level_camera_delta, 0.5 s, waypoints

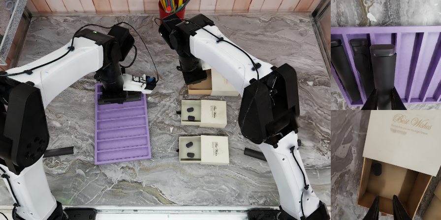R 89 649 404, 21 97 15, 21 11 -97, 21. L -150 645 325, -1 100 -2, 10 -2 -99, 20. Camera 693, -1 92 40, 100 1 0

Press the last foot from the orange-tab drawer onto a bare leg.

R526507519511486500499 L504512498500500499480
